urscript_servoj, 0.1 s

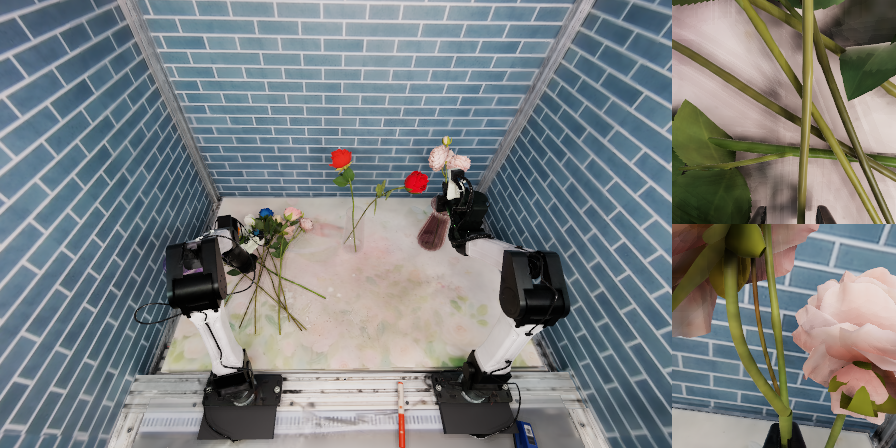R joints 0 103 62 39 -1 -10, 547 -311 269, 100 1 -3, 1 -98 18, 4. L joints 13 112 69 -36 10 41, 386 364 21, 22 -12 -97, -48 -87 -1, 26. Camera -145 73 876, 65 -2 -76, -1 -100 1
servoj([-0.0065, 1.7962, 1.0880, 0.6800, -0.0250, -0.1829]) # right
rq_move(245) # right
servoj([0.2247, 1.9535, 1.2127, -0.6318, 0.1665, 0.7071]) # left
rq_move(182) # left

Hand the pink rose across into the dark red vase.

servoj([-0.0091, 1.8013, 1.0786, 0.6966, -0.0482, -0.1783]) # right
rq_move(255) # right
servoj([0.2186, 1.9541, 1.2050, -0.6236, 0.1651, 0.7040]) # left
